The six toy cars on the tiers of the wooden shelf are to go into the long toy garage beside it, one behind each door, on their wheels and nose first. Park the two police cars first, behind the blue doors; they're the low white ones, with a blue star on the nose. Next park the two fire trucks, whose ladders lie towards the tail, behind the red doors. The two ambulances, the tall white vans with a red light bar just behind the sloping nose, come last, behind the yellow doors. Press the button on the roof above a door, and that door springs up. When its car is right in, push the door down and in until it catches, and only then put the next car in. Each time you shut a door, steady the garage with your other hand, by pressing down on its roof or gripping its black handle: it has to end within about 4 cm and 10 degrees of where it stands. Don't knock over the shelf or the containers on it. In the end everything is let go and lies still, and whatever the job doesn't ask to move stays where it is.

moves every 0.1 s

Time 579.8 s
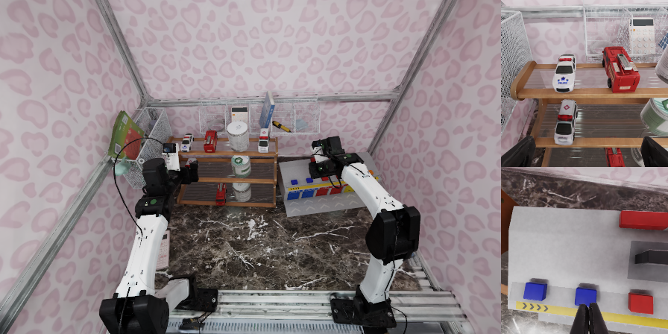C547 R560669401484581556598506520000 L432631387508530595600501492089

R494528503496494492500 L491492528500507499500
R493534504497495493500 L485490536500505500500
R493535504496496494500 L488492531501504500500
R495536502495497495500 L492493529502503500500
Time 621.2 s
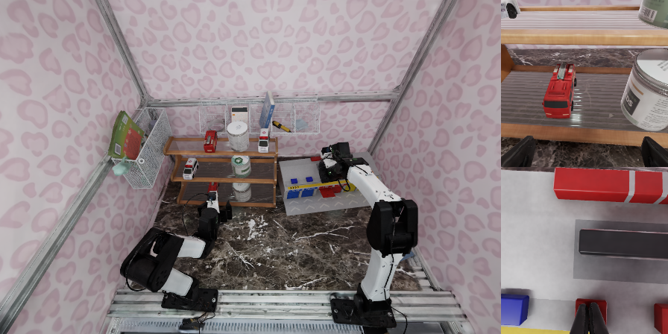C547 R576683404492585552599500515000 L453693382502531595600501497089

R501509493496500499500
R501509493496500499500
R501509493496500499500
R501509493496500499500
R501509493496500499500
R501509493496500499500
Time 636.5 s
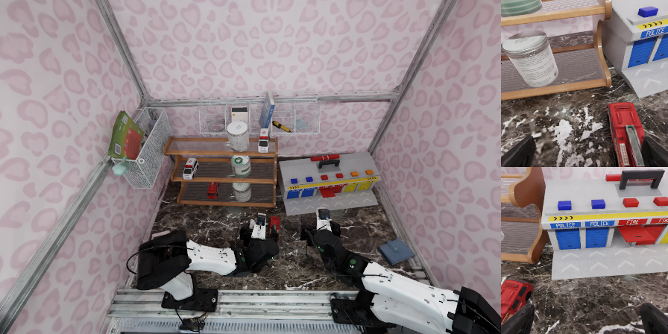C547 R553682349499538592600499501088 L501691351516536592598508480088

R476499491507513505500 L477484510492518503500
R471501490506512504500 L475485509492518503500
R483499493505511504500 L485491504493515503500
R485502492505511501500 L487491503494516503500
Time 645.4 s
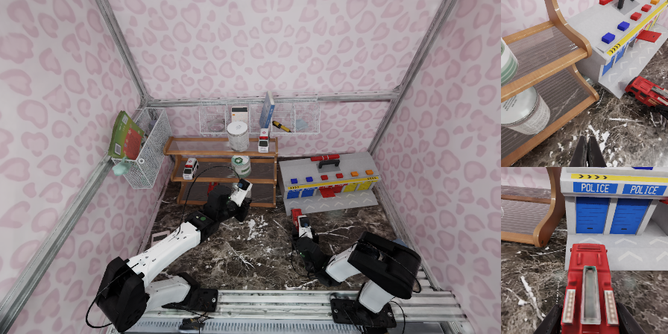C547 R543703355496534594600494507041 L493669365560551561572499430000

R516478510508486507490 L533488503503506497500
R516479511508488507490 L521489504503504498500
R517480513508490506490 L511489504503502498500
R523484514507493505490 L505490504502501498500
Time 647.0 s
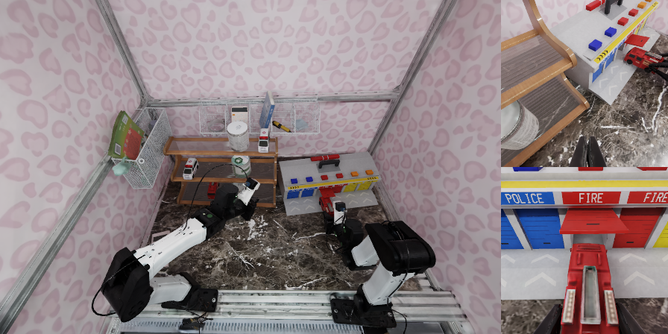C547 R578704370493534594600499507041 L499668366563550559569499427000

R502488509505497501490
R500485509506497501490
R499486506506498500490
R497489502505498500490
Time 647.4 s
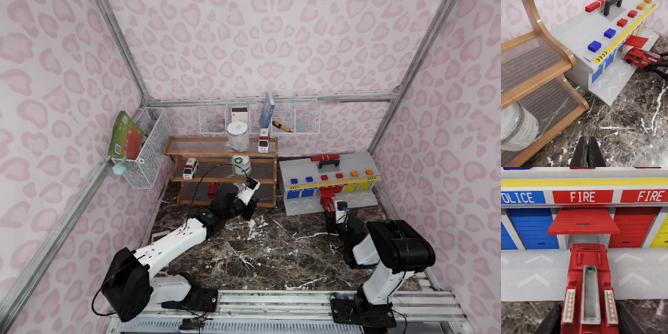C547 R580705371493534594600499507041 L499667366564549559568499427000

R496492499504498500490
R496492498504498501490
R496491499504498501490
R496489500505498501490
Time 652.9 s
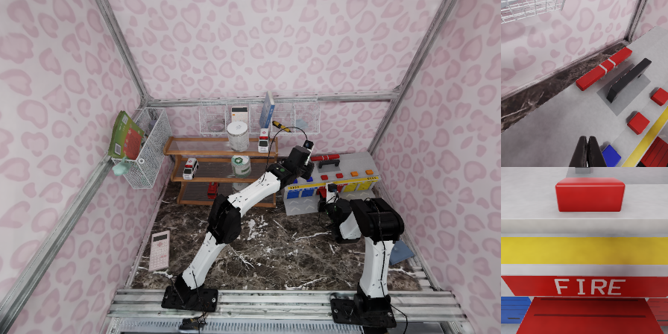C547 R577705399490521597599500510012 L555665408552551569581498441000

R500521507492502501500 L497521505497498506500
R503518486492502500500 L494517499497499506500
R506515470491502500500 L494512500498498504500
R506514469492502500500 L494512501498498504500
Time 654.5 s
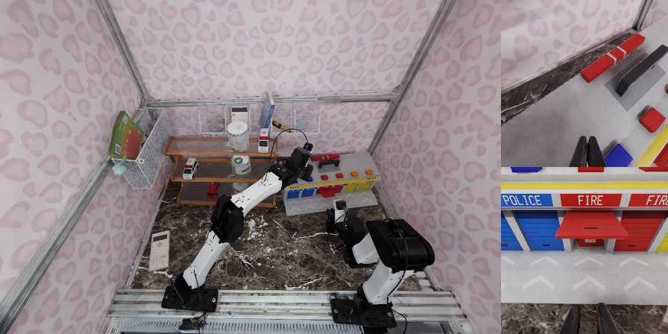C547 R579704372490533594599499510012 L554670409547556568582501443000

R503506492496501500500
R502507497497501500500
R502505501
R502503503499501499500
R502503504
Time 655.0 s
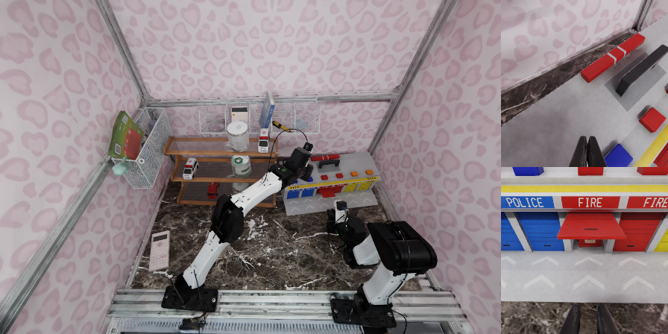C547 R579703371490532594599499510012 L554670409547556568582501443000

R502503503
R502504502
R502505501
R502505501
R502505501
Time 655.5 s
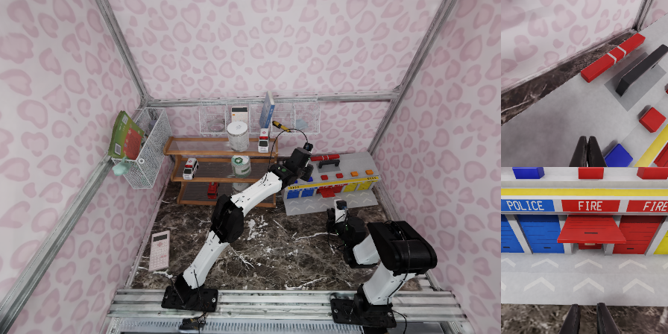C547 R579703372490532594599499510012 L554670409547556568582501443000

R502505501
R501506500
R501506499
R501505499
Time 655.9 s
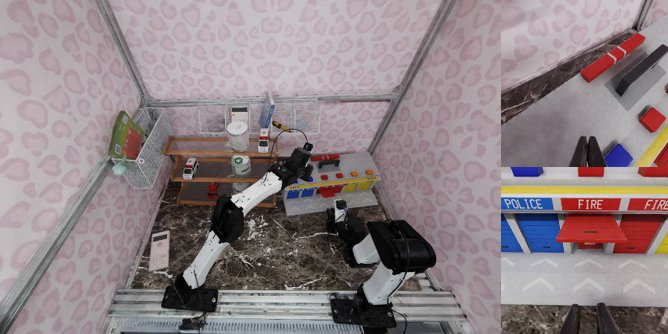C547 R579703372490532594599499511012 L554670409547556568582501443000

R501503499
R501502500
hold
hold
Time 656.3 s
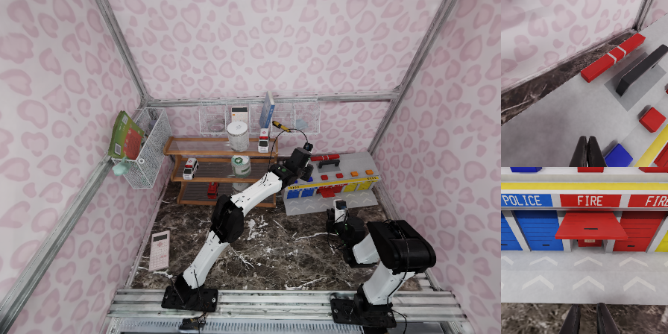C547 R579704372491533594599499510012 L554670409547556568582501443000

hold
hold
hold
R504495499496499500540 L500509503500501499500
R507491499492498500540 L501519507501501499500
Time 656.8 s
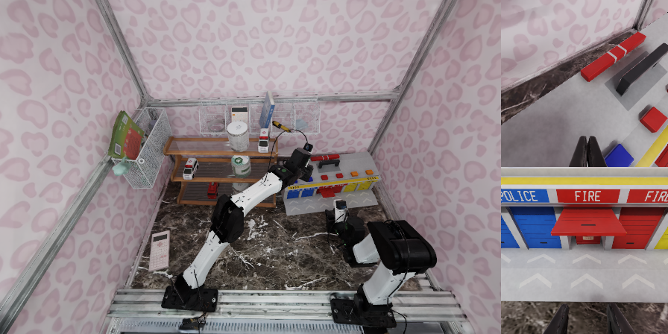C547 R579705372491535593600499510030 L554671409547556568582501443000

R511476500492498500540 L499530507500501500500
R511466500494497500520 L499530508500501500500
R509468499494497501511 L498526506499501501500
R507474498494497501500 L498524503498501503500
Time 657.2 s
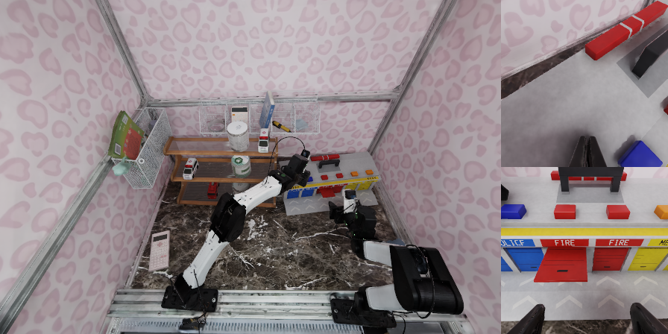C547 R586690375494535594600497507071 L552681410546559567582501443000

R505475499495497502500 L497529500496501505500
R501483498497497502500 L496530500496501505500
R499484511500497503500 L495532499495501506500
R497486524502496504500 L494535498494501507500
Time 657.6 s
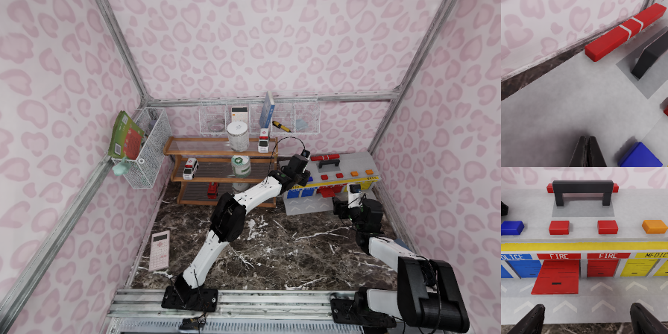C547 R588685376494537593600498507071 L553681410546558567582501443000

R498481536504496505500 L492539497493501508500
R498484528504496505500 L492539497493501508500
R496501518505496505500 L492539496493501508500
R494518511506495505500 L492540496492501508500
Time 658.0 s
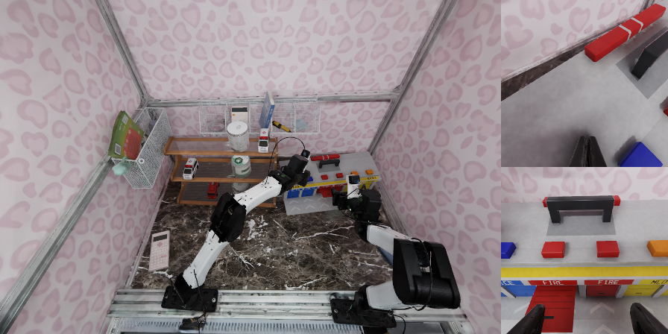C547 R589684386491535593600501509071 L553681410547557567582501442000

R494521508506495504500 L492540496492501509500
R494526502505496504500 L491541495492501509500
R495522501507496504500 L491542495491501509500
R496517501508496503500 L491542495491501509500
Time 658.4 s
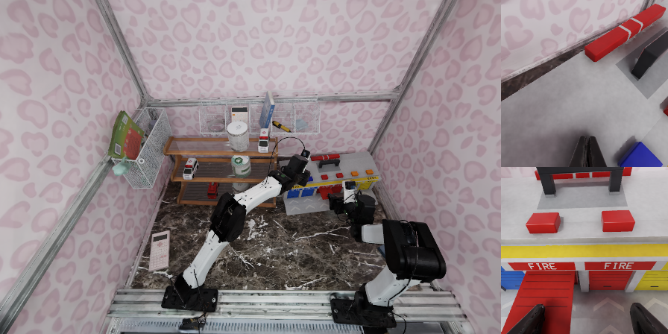C547 R589696387488536593599504511071 L553681410547557567582501442000

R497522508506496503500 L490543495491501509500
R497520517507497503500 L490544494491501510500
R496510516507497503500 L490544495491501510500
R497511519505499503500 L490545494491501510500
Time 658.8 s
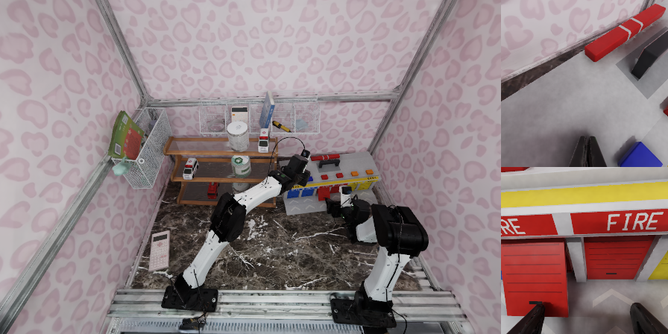C547 R589708390487536592599506512071 L553681410547557567582501442000

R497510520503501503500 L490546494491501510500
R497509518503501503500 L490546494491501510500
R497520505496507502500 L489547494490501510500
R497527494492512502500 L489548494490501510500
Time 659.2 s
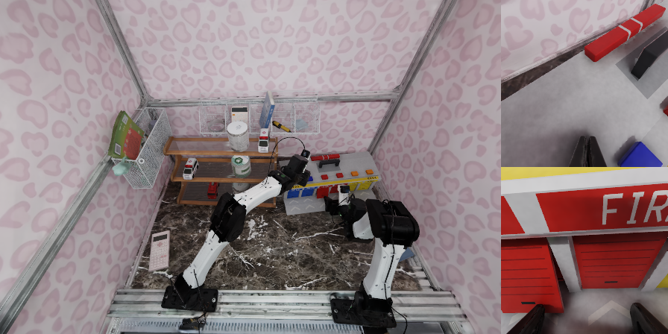C547 R590711395490535593599506508071 L553681410547557568582501442000

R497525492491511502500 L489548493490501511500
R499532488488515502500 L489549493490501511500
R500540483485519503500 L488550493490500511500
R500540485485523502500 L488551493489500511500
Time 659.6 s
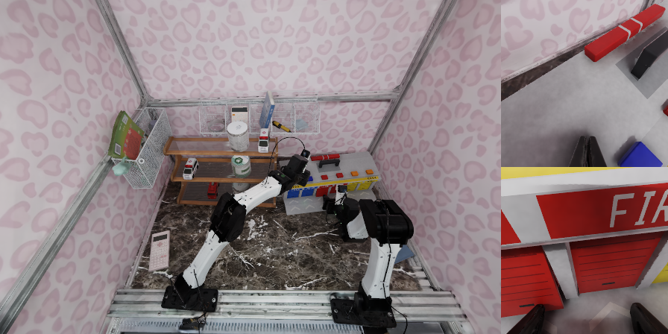C547 R590712396502535594600504497071 L553681411547557567582501442000

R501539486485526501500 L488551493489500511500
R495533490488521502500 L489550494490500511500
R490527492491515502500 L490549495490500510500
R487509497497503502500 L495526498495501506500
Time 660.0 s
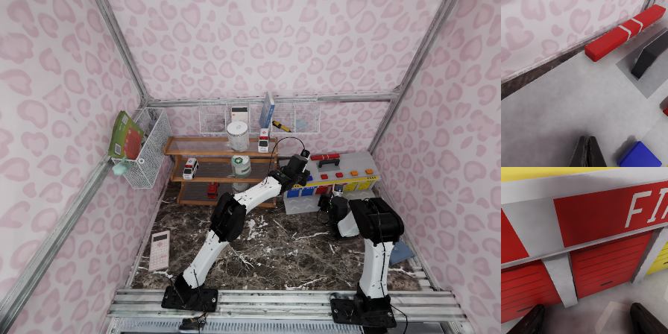C547 R589712397523534591597502475071 L553681411547557568582501443000

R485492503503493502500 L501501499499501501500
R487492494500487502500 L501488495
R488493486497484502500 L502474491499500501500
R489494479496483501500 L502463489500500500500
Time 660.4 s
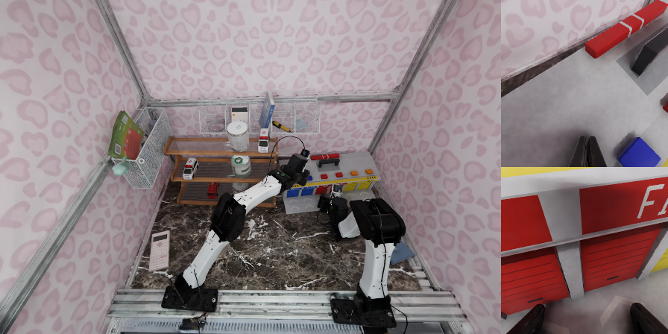C547 R587712395516536592598502481071 L552681411545559567582502443000

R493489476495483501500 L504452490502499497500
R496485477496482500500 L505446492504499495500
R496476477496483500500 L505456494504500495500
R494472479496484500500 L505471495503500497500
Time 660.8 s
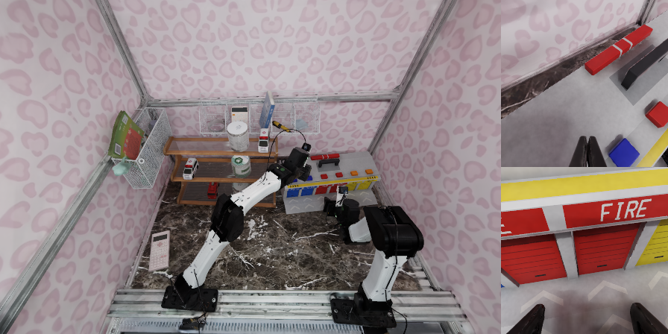C547 R589707389505540592600502493071 L552672410546558567582501443000

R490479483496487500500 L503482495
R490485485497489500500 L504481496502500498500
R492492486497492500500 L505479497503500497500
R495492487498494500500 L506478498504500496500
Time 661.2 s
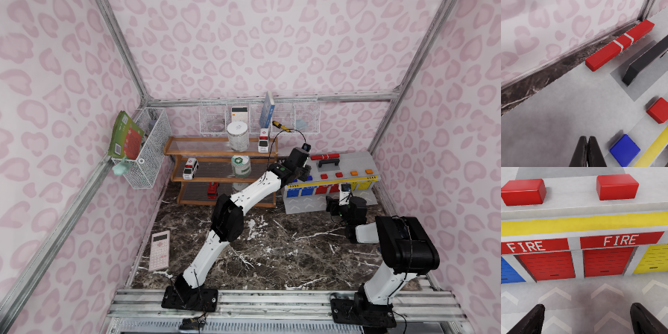C547 R588700387499541591600501501071 L552673410545559566582502443000

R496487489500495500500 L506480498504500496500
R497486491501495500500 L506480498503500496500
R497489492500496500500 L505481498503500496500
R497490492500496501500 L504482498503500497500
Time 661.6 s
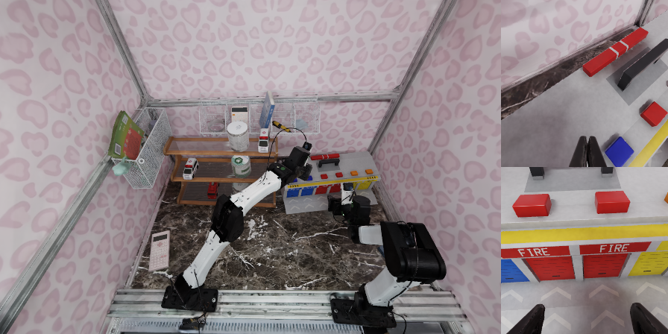C547 R589697386497541591600500503071 L553670409547558567582501442000

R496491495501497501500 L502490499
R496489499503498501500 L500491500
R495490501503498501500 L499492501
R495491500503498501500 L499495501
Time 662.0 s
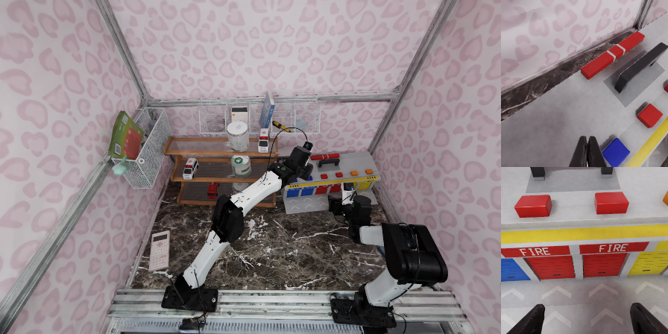C547 R589697385497541591600501503071 L553669409547557568582501442000

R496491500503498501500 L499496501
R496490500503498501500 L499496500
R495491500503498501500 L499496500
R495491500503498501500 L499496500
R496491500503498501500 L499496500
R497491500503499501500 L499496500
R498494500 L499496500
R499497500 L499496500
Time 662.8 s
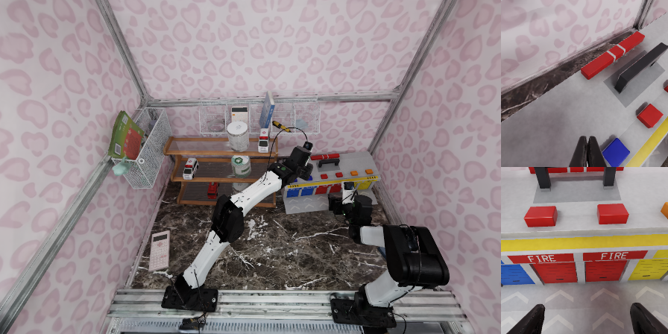C547 R589694385496539592600501505071 L553669409547557568582501443000

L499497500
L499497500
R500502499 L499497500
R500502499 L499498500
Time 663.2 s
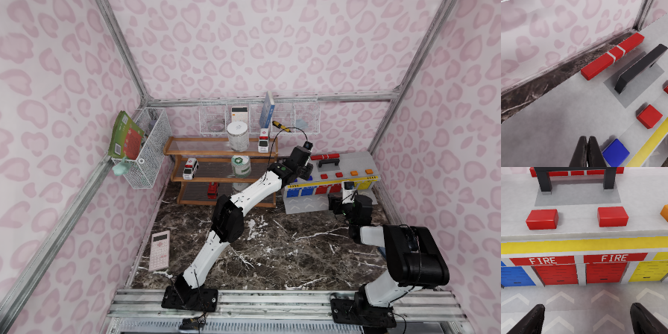C547 R588694386495538592600501505071 L553669409547556568582501443000

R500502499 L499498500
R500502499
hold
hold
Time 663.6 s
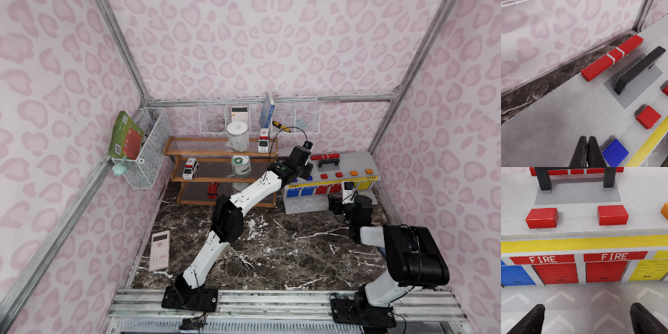C547 R588694385495538592600501505071 L553668409547556568582501443000

hold
hold
R502497498493500499460 L497502493502497498540
R504494496486500499460 L494503486504495497540
R506481497483500498460 L489503474505493496540
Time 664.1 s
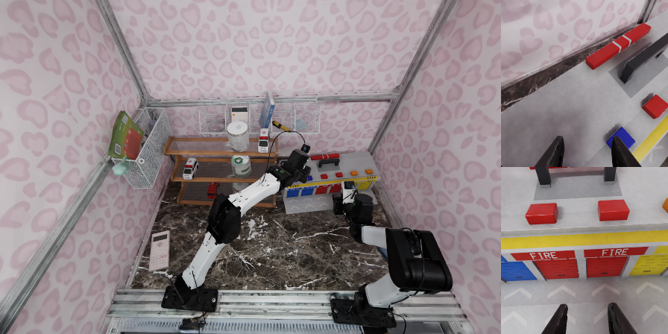C547 R588694384495543590600502504032 L551671407545557569583502444039

R506472499484499498468 L491494468507493494540
R507477495482500498477 L492491464508493493540
R508486491480500498500 L490491464508492493525
R506494489481500498500 L490494471507492494508
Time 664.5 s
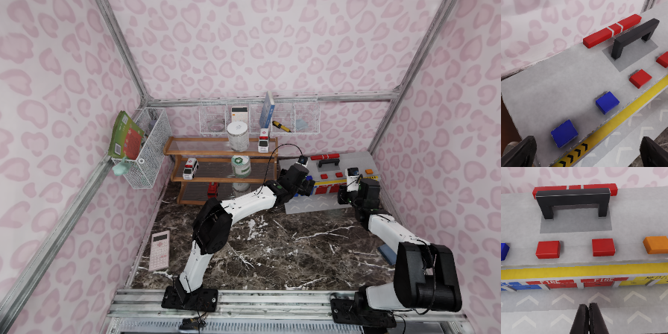C547 R590680387496552586600501504000 L545672393542553574586502449088

R507495491481500498500 L489498471507493495500
R507494494482501498500 L488501470506493496500
R509490498483501497500 L487504465506493497500
R508497498486501497500 L492501474505495497500
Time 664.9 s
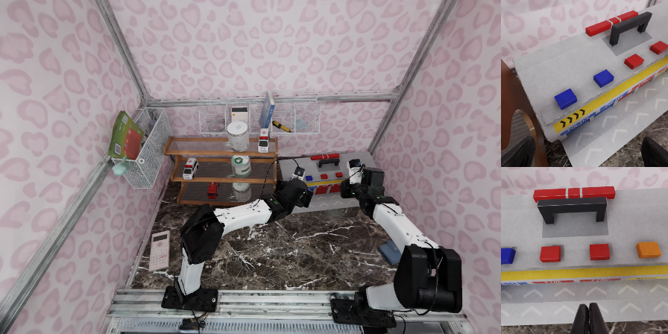C547 R591673387496560580600501505000 L541672381540548578588503453088

R506503502484501497500 L487501476505495497500
R505506506482501498500 L480504477505495497500
R504499513482500497500 L473508472505495498500
R504499515483500497500 L469507480506495498500
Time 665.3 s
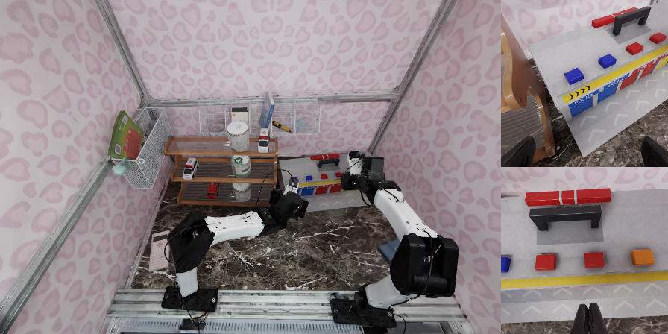C547 R592669392497569573600501503000 L533674372538544581590504456088

R503504514483499497500 L465504492506495498500
R502511514481499498500 L460505502506494498500
R501515508484499498500 L470504504505495499500
R501515511485499498500 L468505508505496500500
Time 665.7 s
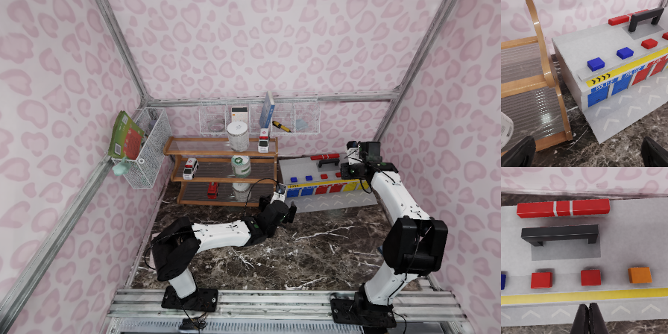C547 R593668398497576565600500504000 L522675370536539585592503460088

R501514513486499498500 L466506509505497500500
R502511521488499497500 L461510508504497500500
R502518518490499497500 L460509508504498500500
R501524511491499498500 L463507507504498499500
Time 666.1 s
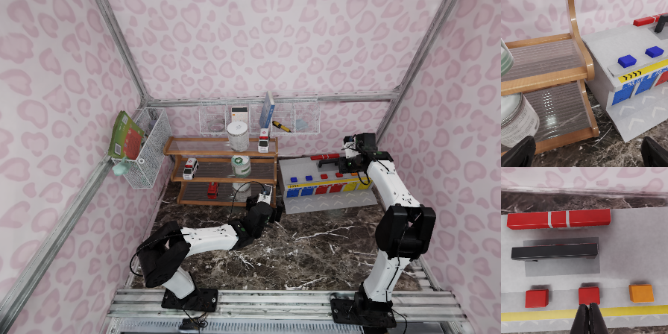C547 R593670406498580560600500504000 L508676372531535588594503466088

R501528509491499498500 L462508507504499499500
R501521507493499498500 L477506505503500500500
R501523504495499498500 L476506505503500500500
R500528498495499498500 L474507506504500500500
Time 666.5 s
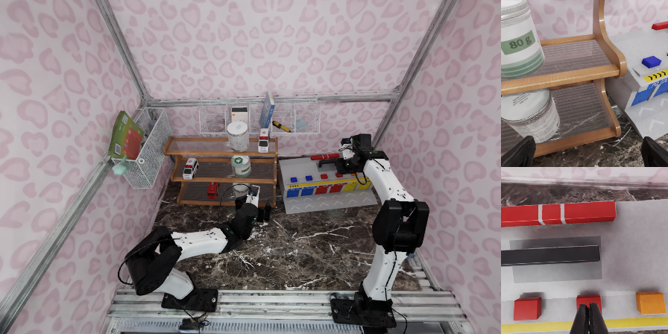C547 R594675408498583556600500504000 L497677374529531590595502469089

R500534496495499498500 L463511507504499501500
R500533493493499499500 L460510507504499500500
R500524494493500500500 L462507507505500500500
R501518494493500500500 L465505506505500499500
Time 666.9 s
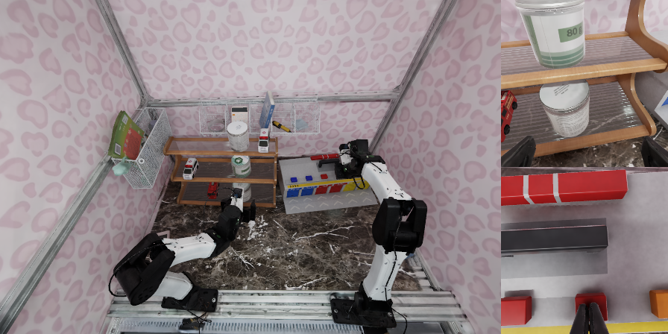C547 R593681406498585553600500504000 L481680376523527593597502475089

R501517494493500500500 L465505507506501499500
R501517494493500500500 L465505507506501499500
R501517494493500500500 L465504507506501500500
R501517494493500500500 L467503507506501500500
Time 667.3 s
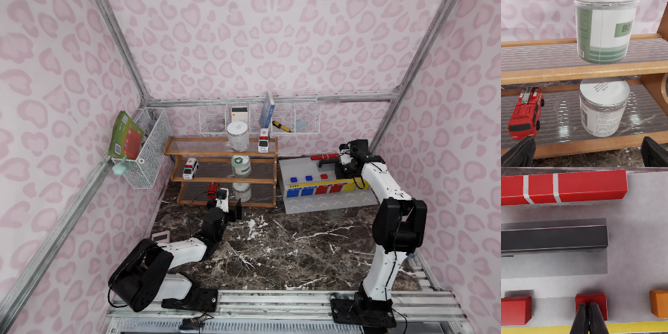C547 R593681406498585553600500504000 L466681379518522596598501481089

R501517494493500500500 L468501508507501499500
R501516494493500500500 L467502509507501499500
R501514495494500500500 L480503507505502500500
R500510495495500500500 L482511510503502501500
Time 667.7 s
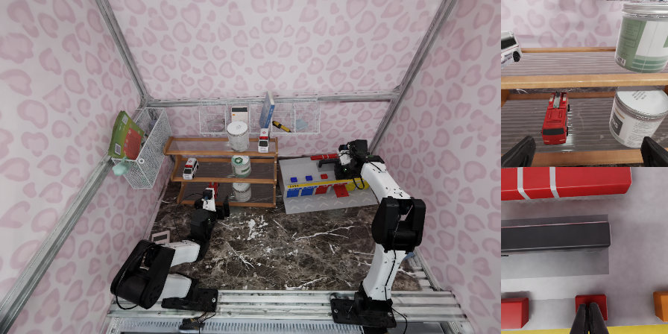C547 R593683406498586552600500504000 L454681381513516598599500487089

R500510495495500500500 L481516513502501502500
R500510495496500500500 L474522514501499502500
R500510495496500500500 L478518512501499502500
R500510495496500500500 L487513512501501501500
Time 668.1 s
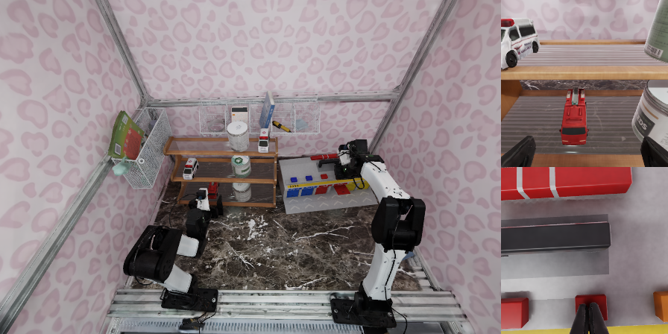C547 R593683406498586551600500504000 L445686385509515598600500491089

R500509495497500500500 L493511512501502501500
R500509496 L495513513500501501500
R500509496 L496511514
R500509496497500500500 L496508513
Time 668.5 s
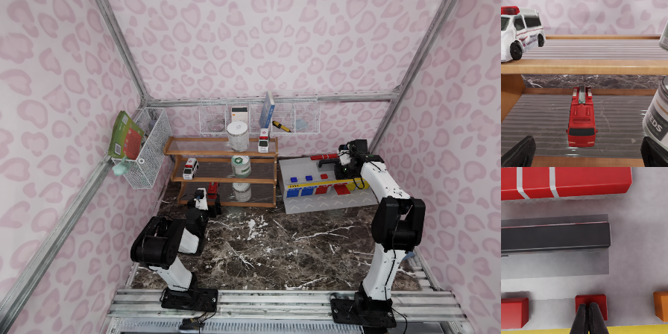C547 R593683406498586551600500504000 L442689388507515599600500493089

R500509495497500500500 L496507512
R500509496497500500500 L497509511500501501500
R500509496 L500510509
R500509496 L501511505498501501500
